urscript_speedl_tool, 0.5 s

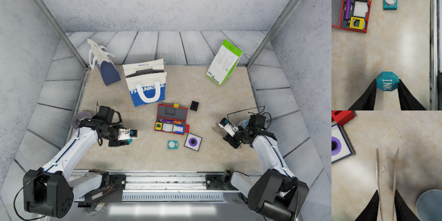R 331 800 223, -26 92 30, 72 -2 69, 30. L -202 771 198, 43 90 0, 0 0 -100, 40. Camera 850, 0 90 43, 100 0 0

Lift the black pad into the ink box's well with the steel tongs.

speedl(in_tool([0.059, -0.081, -0.047, 0.04, -0.40, -0.21]), a=5) # right
rq_move(172) # right
speedl(in_tool([0.000, 0.000, 0.000, 0.00, 0.00, 0.00]), a=5) # left
rq_move(255) # left
